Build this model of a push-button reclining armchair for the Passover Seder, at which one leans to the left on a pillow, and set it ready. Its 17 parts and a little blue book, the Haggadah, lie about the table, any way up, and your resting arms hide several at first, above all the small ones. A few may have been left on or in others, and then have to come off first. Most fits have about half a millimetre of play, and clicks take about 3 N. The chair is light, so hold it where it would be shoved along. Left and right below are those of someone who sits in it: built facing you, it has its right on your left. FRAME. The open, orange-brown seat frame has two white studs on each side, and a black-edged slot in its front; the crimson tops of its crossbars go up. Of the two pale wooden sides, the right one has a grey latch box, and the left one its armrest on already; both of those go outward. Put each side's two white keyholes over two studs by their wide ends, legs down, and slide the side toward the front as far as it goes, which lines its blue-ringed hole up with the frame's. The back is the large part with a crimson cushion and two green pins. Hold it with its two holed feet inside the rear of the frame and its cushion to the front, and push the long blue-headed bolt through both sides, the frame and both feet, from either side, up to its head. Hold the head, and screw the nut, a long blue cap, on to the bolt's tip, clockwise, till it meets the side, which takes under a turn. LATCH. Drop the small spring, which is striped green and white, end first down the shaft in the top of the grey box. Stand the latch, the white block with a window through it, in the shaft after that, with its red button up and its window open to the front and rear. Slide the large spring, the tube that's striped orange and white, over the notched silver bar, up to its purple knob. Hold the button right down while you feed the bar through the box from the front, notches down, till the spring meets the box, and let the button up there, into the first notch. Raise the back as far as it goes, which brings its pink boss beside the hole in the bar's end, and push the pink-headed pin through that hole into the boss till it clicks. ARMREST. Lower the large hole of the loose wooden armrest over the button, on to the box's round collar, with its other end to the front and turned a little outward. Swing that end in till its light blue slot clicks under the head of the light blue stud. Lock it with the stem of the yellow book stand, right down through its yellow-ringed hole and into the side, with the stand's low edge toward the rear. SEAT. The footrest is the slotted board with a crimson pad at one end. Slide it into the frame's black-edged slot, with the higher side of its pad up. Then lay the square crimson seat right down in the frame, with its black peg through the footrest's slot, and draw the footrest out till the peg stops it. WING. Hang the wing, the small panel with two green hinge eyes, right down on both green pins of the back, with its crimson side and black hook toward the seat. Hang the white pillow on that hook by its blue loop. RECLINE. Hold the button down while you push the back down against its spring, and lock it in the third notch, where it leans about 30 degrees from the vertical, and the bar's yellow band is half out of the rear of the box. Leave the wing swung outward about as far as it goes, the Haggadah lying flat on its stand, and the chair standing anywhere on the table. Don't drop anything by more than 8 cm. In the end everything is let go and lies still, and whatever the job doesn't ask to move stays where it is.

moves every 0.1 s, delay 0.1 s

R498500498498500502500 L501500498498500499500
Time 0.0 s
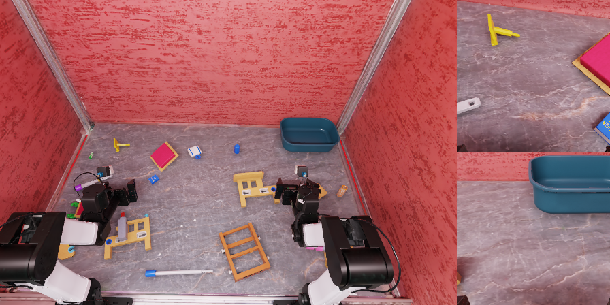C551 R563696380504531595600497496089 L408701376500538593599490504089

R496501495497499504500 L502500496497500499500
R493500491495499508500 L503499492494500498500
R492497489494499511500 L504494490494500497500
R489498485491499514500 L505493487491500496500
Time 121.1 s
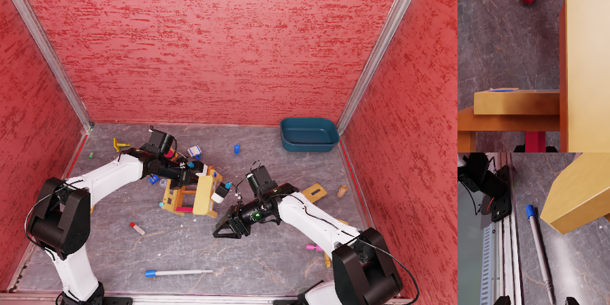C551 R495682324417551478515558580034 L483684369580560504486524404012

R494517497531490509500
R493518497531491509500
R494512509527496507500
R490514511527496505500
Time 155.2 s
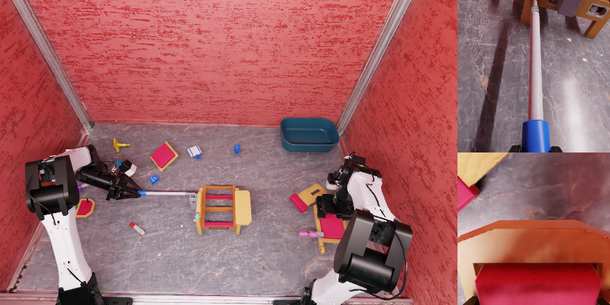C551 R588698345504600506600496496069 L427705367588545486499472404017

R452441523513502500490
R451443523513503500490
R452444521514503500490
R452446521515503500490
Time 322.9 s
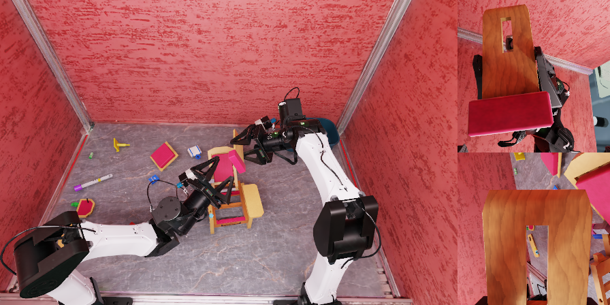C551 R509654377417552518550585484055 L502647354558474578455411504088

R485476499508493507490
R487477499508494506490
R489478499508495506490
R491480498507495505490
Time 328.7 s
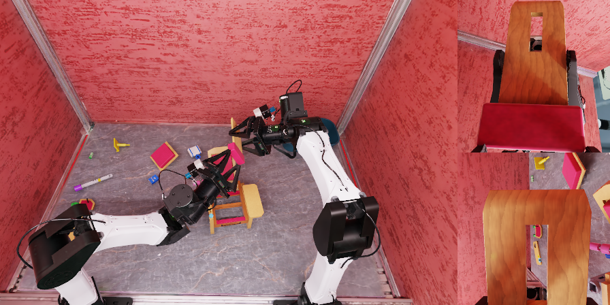C551 R507647381414546523547588499055 L508645361558475578456410504063

R492501487493496503490 L503495507
R492500487493496503490 L503495507
R492501487493496503490 L503495507
R492501487493496503490 L503495507
R492501487493496503490 L503495507
R492501487493496503490 L503495507
R492500487493496503490 L503495507
R492500487493496503490 L503495507
R492501487493496503490 L503495507
R492501487493496503490 L503495507
R492500487493496503490 L503495507
R492501487493496503490 L503495507
R492501487493496503490 L503495507
R492500487493496503490 L503495507
R492501487493496503490 L503499510504501497526
R492501487493496503490 L504502512508503495526
R491500486492496503490 L504506508507503497515
R488500483491495504490 L505511502503503500500
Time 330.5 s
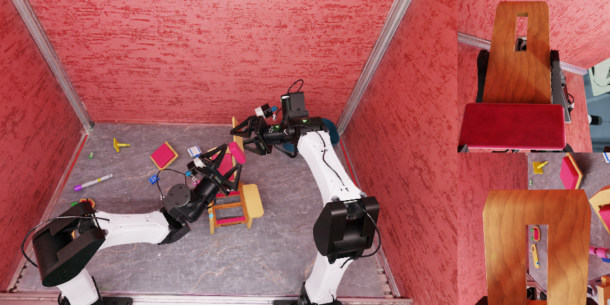C551 R508647382415546525548588500055 L507643362556470577452412501087

R486499480490494504490 L503511499501502502500
R486500480490494504490 L502512497500502503500
R486499480490494505490 L500513495499502503500
R487498482491494505490 L500513495499501503500
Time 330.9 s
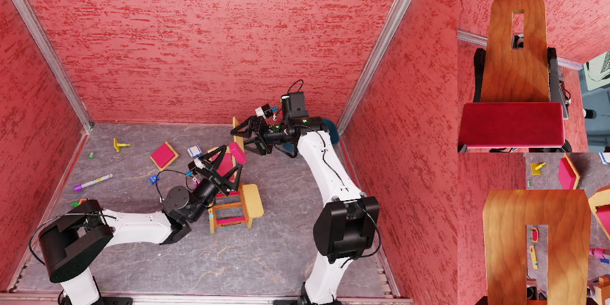C551 R509648382416547525549587499055 L507643362557465575450414498088

R488498483491494505490 L500513496498501503500
R489498484492495505490 L500511497498501503500
R491497486493495505490 L500509497499500503500
R492497488494496504490 L500508499498500503500
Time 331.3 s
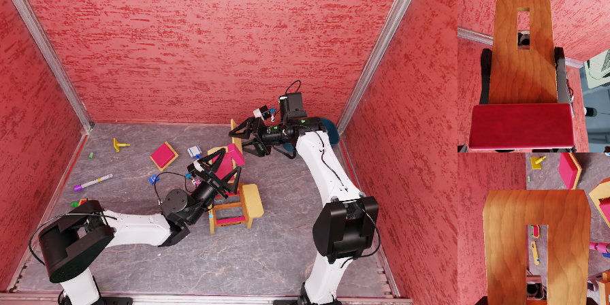C551 R506648379414547520547588496055 L507645361558465574450413499088

L500507499498500503500
R511501515505504498490 L500507499498500503500
R512501518507505498490 L501509499498500503500
R510501516507504498490 L501508499498500503500
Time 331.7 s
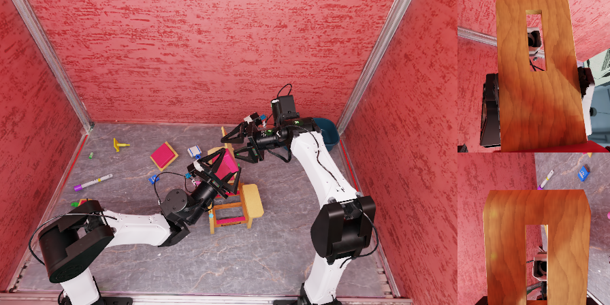C551 R502647373411543510543590491055 L507645361558465574450413499088

R505501513507503498490 L500507499
R502502509505502497490 L500505499
R501502507504501498490 L500504499
R501502505503501498490 L500503499
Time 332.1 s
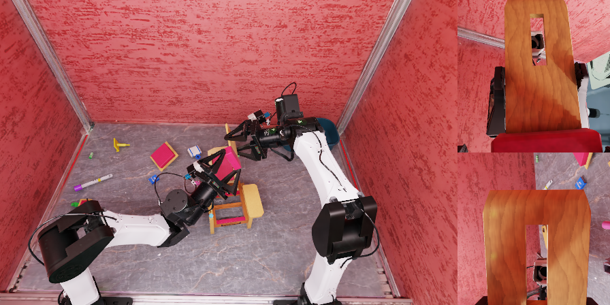C551 R504647375411544514543590493055 L506646361558467574452413499088

R500501504
R500500503
hold
hold
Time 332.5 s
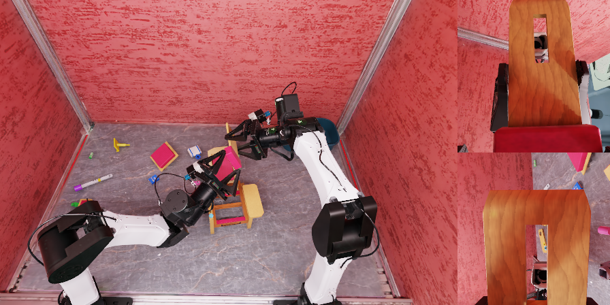C551 R504647376412545516545589495055 L506647360558468575453412500088

hold
hold
hold
hold
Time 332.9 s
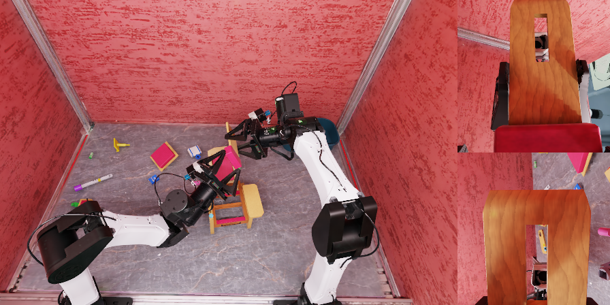C551 R504647377412545516545589496055 L506647360558468575453412500088

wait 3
L501498500499498500500
R500501498 L501496500497497500500
L501494501496495501500
L502492500495494501500
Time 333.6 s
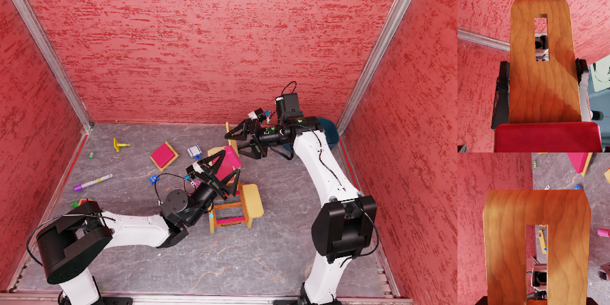C551 R504647377412545516545589496055 L506647360558470576453412500088

L503491503496495500500
L503490506497496499500
L502491510498496499500
L502491511499497498500
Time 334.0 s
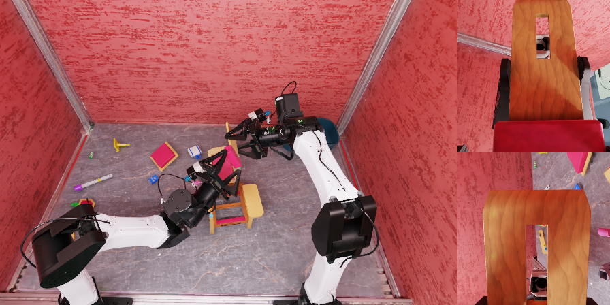C551 R504647377412545516545589495055 L507646360556474578455411502088

L501491509500498498500
L502493509
L503495510
L503495510
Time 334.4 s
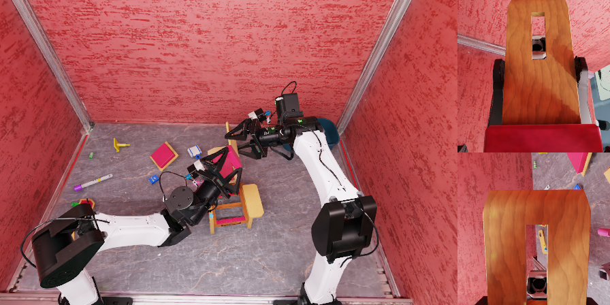C551 R504647377412545516545589495055 L508645361556474579455411502088

L502497509
L502500509
L502502508
L502501508
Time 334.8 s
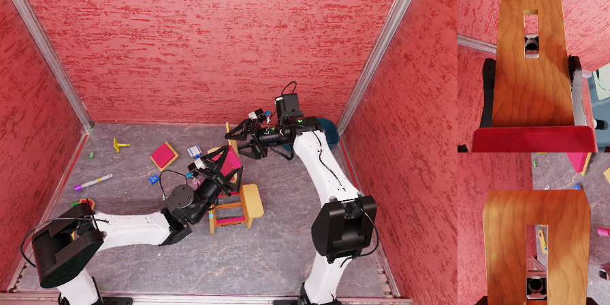C551 R504647377412545516545589495055 L508643361555473579455411501088

L502501508
L501501507
L501502504
L500501502
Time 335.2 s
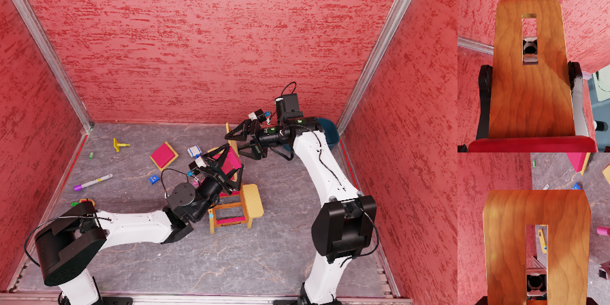C551 R504648377412545516545589494055 L509644363555473579454411501088

hold
hold
L500500500500499499473
L499500500500499500473
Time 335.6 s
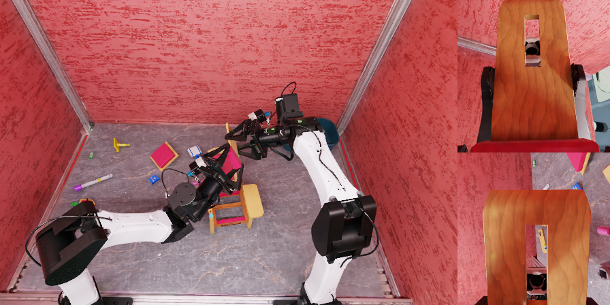C551 R504648377412545516545589494055 L509644363555473579454411502082

L499500500500499500485
L500499500500500500490
L500499500500500500491
L500499500500500500491
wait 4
R500499500500500500518
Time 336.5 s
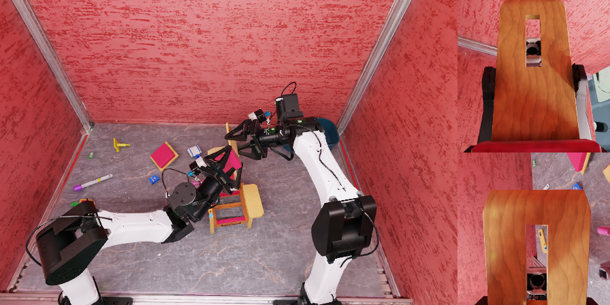C551 R504648377412545516545589494055 L509644363555473579454411502071

R500499500500500500518
R500499500500500500513
hold
L499498499
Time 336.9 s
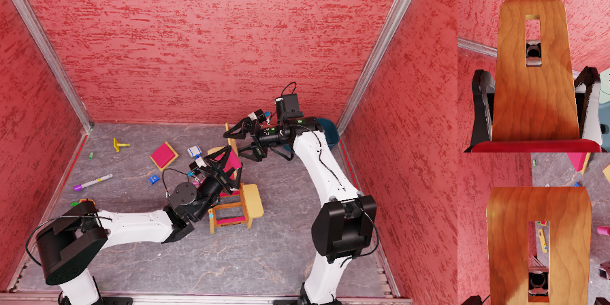C551 R504648377412545516545589494072 L509644364554474580454411502071

L499498499
L499498499
L500498499
L499498499
L499498499
L499498499
L499498499
L499498499
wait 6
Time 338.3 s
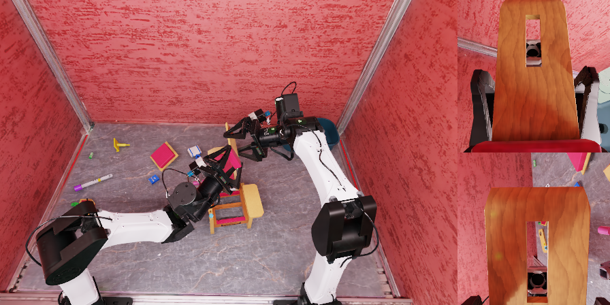C551 R504647377412545516545589494072 L509644364554473580454411502071

hold
R508497500
R516494500
R526490498501501500500
R532489496502500499500
R530496492507499496500
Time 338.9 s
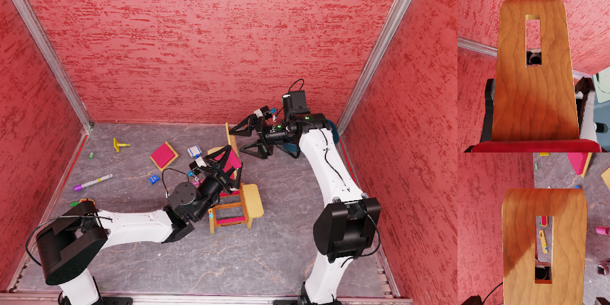C551 R509644377412545518545589496072 L509644364554473580454411502071

R526498489514498494500
R523503487519498492500 L502499496499500502490
R523507487521498489500 L504498493499500505490
R526510493523499487500 L506498488498500509490
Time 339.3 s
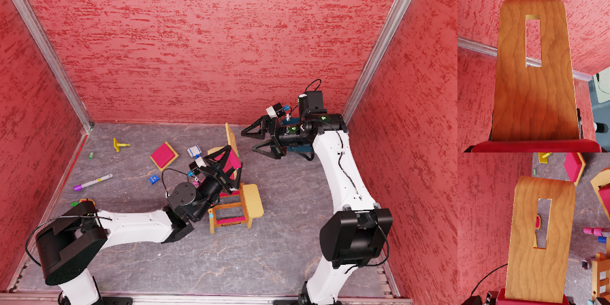C551 R517641373414546523548587508072 L509644363554473580454411502071

R527512498525499485500 L507500486497499513490
R528514499525500484500 L508502481496500519490
R528514499525499484500 L508505480496499523490
R528513499525499483500 L507506479496499526490
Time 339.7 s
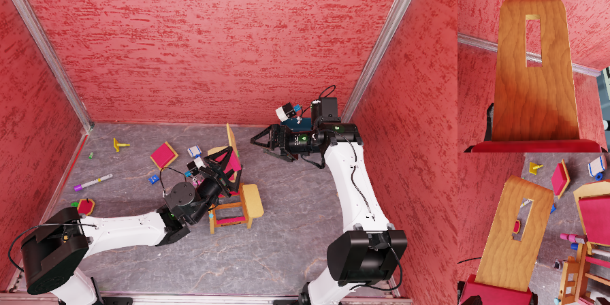C551 R525640369419549533558576529072 L509641358558479579462407503071

R528512500524499482500 L509508478495499528490
R528513500523499481500 L509509478495498529490
R529513500523499480500 L507510477495498530490
R530514499522499479500 L505514478496498531490
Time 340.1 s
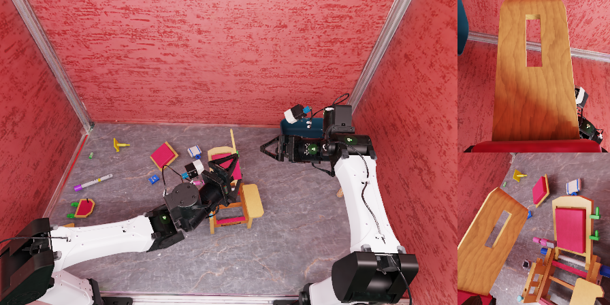C551 R532640366427552544568557546072 L511639350562494578483402506071

R530514499522499479500 L504517478495498531490
R530513499521499478500 L502519478496498532490
R530513499520499478500 L501519477496498532490
R530513499519499477500 L499521476496498532490
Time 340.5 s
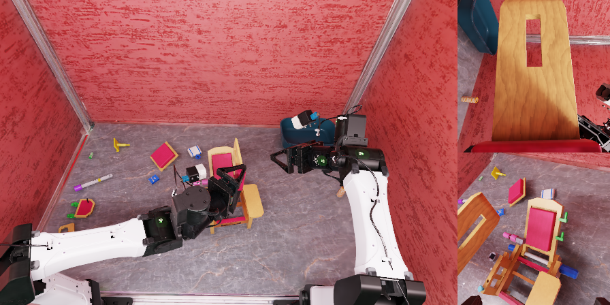C551 R540640363436554555576531557072 L513641342563512577508401509071

R530513499518499477500 L498523476497497531490
R528514500515499478500 L497526477497497531490
R527513501514499479500 L496531477497497532490
R524514502511499481500 L497538479497497533490
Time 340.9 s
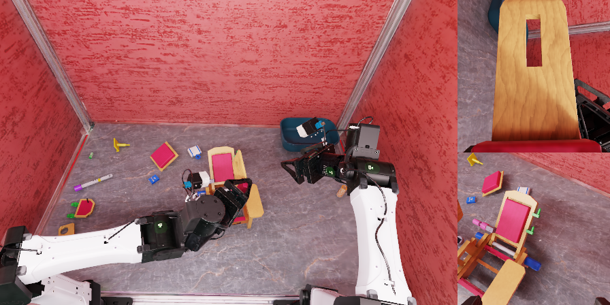C551 R548640360446555564578504562072 L514644334560528575530405511071

R522514502509500483500 L498544478497498535490
R518513503506500486500 L497548478497498535490
R516513503504501489500 L495547477498498534490
R512512504502502492500 L494547477498497533490
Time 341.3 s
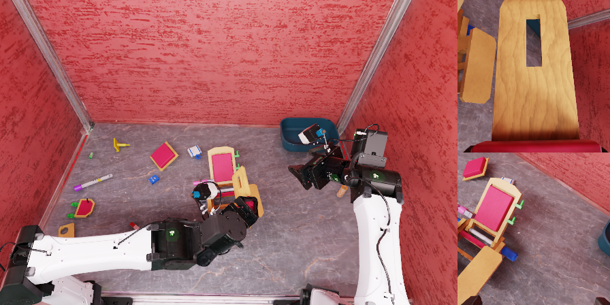C551 R552640359453556568576486564072 L516653326552544573554417512071

R509513505500502495500 L494548478499497533490
R507512505499502497500 L493549478499497532490
R506512506498502498500 L490550479500497532490
R506513506497503498500 L488536486502497525490
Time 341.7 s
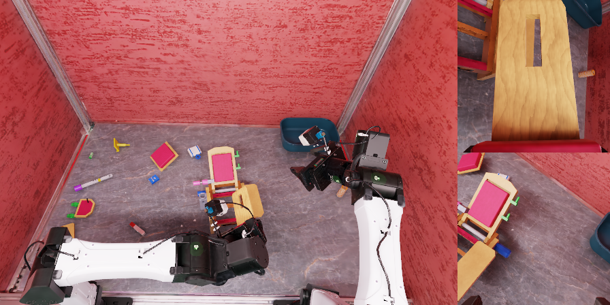C551 R554640359455556569574481564072 L517666317540559570573434514071

R506512506497503499500 L488534487502497524490
R506511505497503499500 L490535487503498525490
R504508504 L493531488503498522490
R503506503 L491538485503499525490
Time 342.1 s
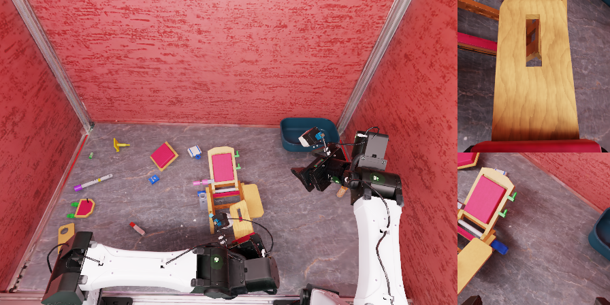C551 R555642359457557569575481563072 L517676312529566569584448515071

R501503502 L489539484502499526490
L489533486503499523490
L489537485503500524490
L489539484503501526490
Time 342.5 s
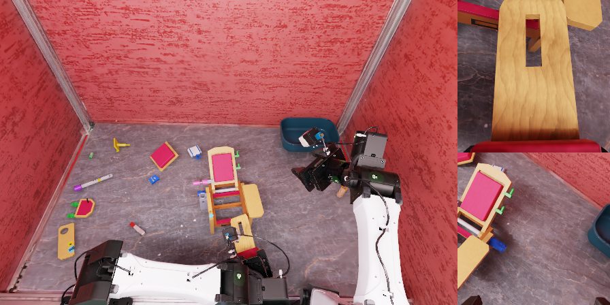C551 R555644360458558569576481563072 L518686307518571568591462516071

L490535486503501524490
L489536486502501524490
L485532488502500523490
L486528489502500522490
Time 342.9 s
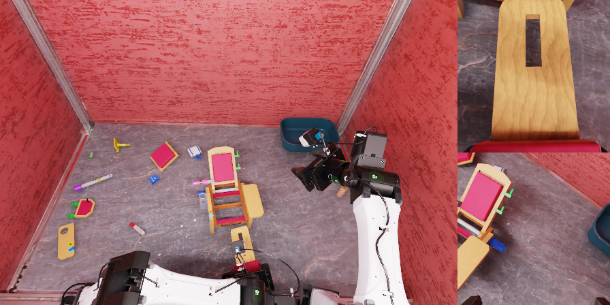C551 R555644360458558569576481562072 L519697302508573567596476515071

L485522491502501519490
L482519496503501519490
L482516500503501518490
L483516503503501517490
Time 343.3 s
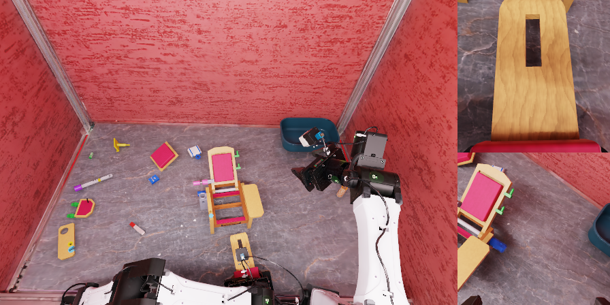C551 R555644360458558569576481562072 L519702300502575567597483515071

L483515503503501516490
L483511504503501515490
L483508507504501514490
L483507510504501514490
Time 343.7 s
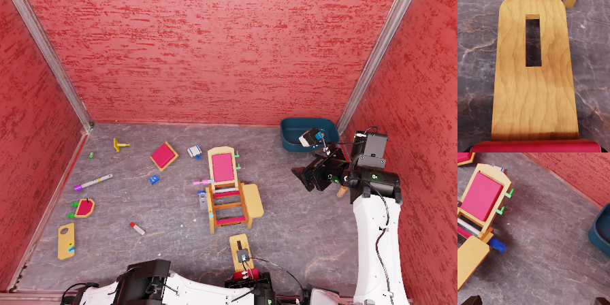C551 R555644360458558569576481562072 L518705300500575566598487515071

L483507513504501514490
L483507512504502514490
L484507509504502513490
L484507505504502513490
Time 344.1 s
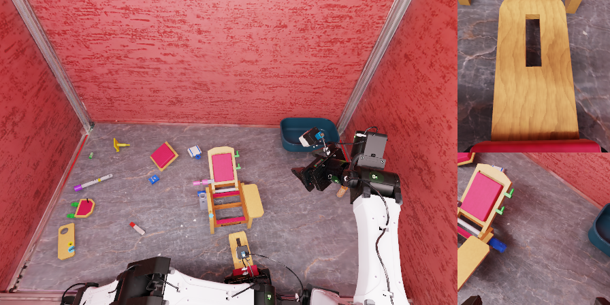C551 R555644360458558569576482562072 L518705302499575566598488516071

L484507504504502513490
L484506504504502513490
L484506504504502513490
L485506504504502512490
L487505503504502510490
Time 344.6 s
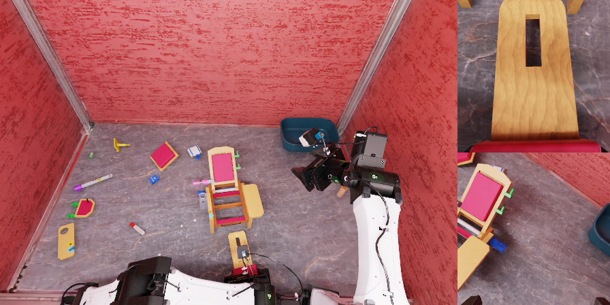C551 R555644360458558569576482562072 L517706302497574567598491515071

L490502502503501507490
L494499501502501504490
L498498500
hold
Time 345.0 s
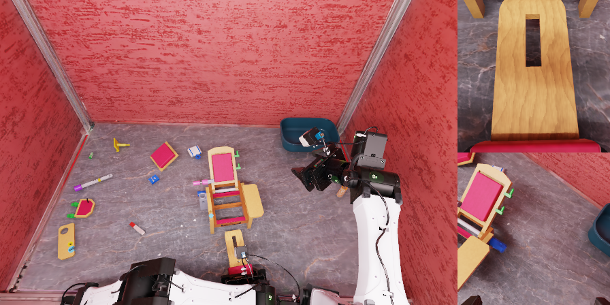C551 R555644360458558569576482562072 L514707303492572569599497514071

hold
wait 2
L500500502
L500500505
L499499507
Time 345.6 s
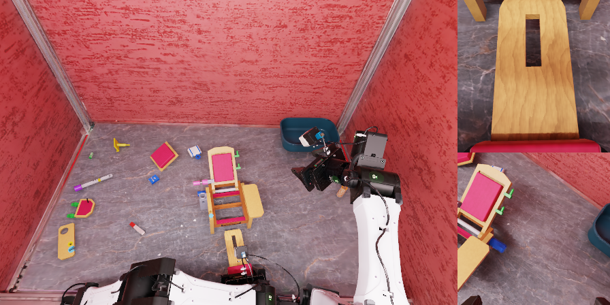C551 R555644360458558569576481562072 L514706304492571570599499514071

L500498509
L500497512
L501495513500500497490
L502493510500500496490
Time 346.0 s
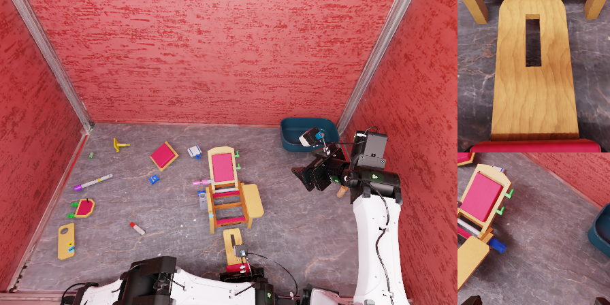C551 R555644360458558569576481562072 L512708305490571570599501513071

L504491506500500495490
L505490504500500494490
L505489503500499494490
L505488503500499494490
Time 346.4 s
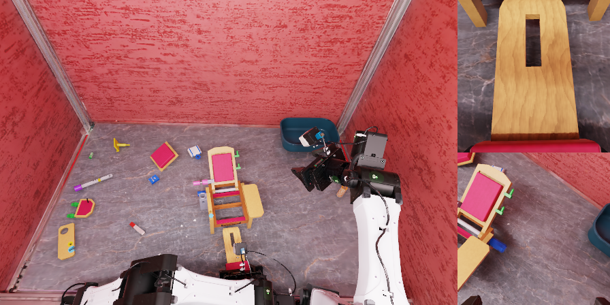C551 R555644360458558569576481562072 L512709307489571569599503513071

L505487503500499494490
L505488503500499495490
L504489502500499495490
L503493501
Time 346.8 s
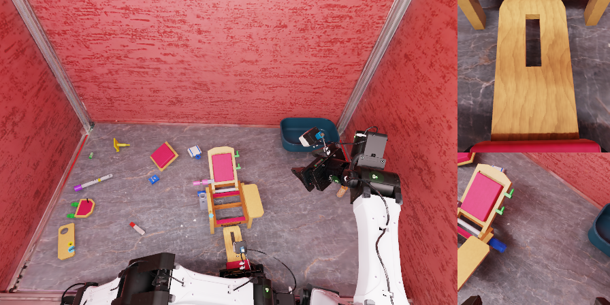C551 R555644360458558569576481562072 L512707307491571569599500513071

L502497500
hold
hold
hold
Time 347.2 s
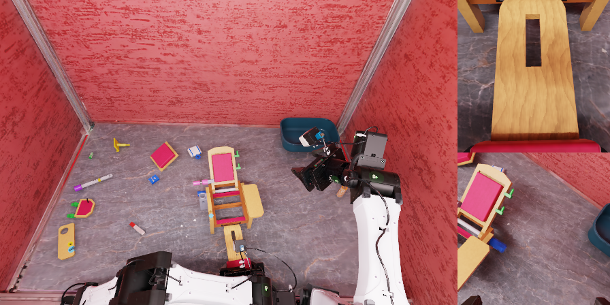C551 R555644360458558569576481562072 L513706308492572569599498513071

L500501501
L500501502
L499501503
L499501503
L498500503
L497500503500501501490
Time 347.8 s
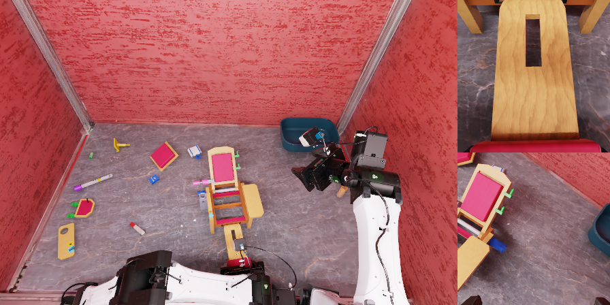C551 R555644360458558569576481562072 L513706308493572569599497514071

L497500502
L497501501
L497501500
L497502500
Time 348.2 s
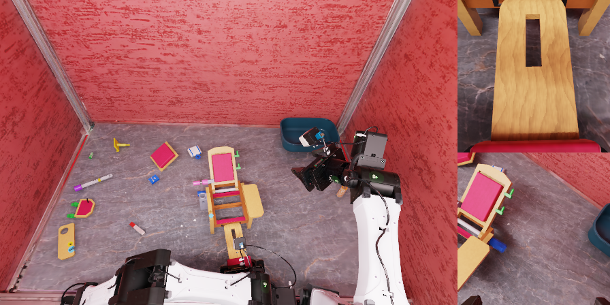C551 R555644360458558569576481562072 L513706309493572569599496514071

L497501500
hold
hold
L500500501
